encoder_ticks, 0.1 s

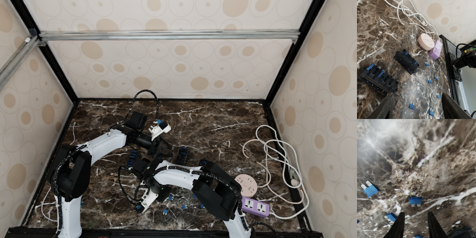R joints 58 115 79 -52 1 -80, 200 8 31, 2 2 -100, 67 74 2, 33. L joints -27 120 87 -28 61 20, 346 -39 141, -19 -88 -43, -82 -9 56, 64. Camera -100 -74 929, 62 -1 -79, -2 -100 -1
2708,3357,2946,1451,2054,1136,33,1738,3418,3040,1725,2741,2272,64

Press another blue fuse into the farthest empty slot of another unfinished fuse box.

2709,3370,2959,1452,2054,1159,34,1739,3417,3034,1728,2735,2268,65
